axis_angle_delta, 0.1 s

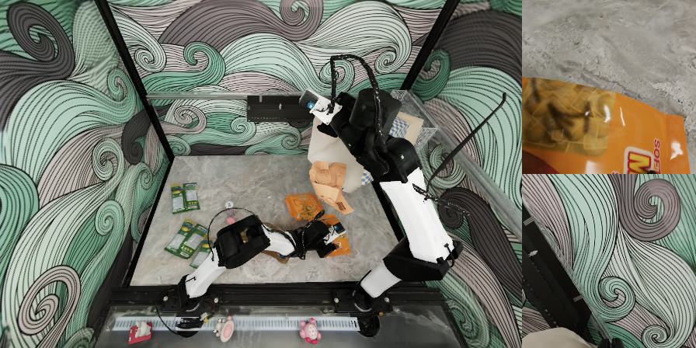R 362 -116 592, 98 19 -3, 12 -47 87, 3. L 206 -241 47, 25 -80 -54, -95 -31 2, 42. Camera -153 60 887, 65 0 -76, 0 -100 0

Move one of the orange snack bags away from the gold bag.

right position: 0.0 0.0 0.0; rotation: -0.51 0.35 -0.79 0.2; gripper: 0.0
left position: 2.6 2.8 4.3; rotation: -0.79 -0.51 0.34 3.8; gripper: 4.4
